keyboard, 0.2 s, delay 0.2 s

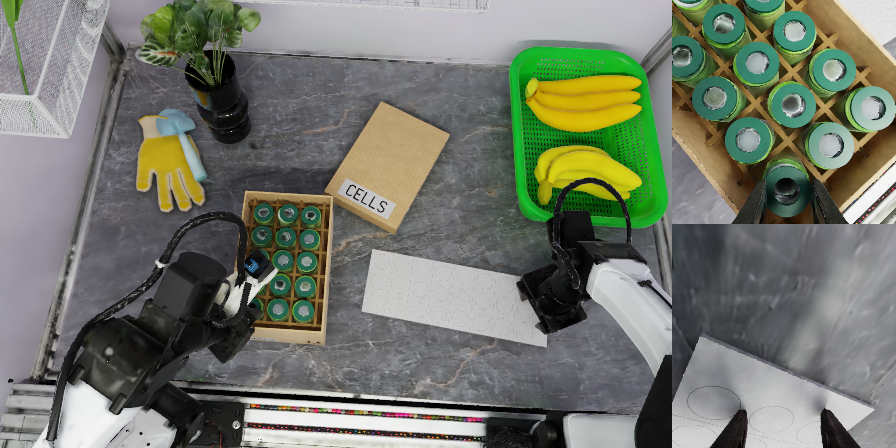R 359 883 156, -1 100 -9, 35 -8 -93, 49. L -131 733 132, 36 87 35, 70 -1 -71, 30. Camera 901, 0 94 34, 100 0 0

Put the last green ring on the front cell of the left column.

R> a1 L> a1 f4 s1 k1 j1 x4
